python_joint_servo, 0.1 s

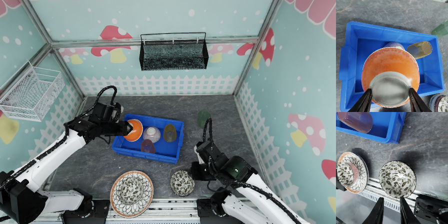R joints 40 40 48 -70 -9 41, 107 -177 183, 24 42 -87, 9 -91 -42, 24. L joints -26 75 66 -42 8 -21, 311 133 216, 50 -38 -78, -21 -93 31, 52. Camera -129 -76 880, 63 0 -77, -1 -100 -1
right.servo_j([0.694, 0.697, 0.846, -1.227, -0.164, 0.711])
right.gripper.move(0.024)
left.servo_j([-0.447, 1.317, 1.155, -0.731, 0.136, -0.359])
left.gripper.move(0.052)

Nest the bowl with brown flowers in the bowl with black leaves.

right.servo_j([0.864, 0.662, 0.753, -1.289, 0.063, 0.892])
left.servo_j([-0.463, 1.340, 1.198, -0.787, 0.030, -0.286])
left.gripper.move(0.036)
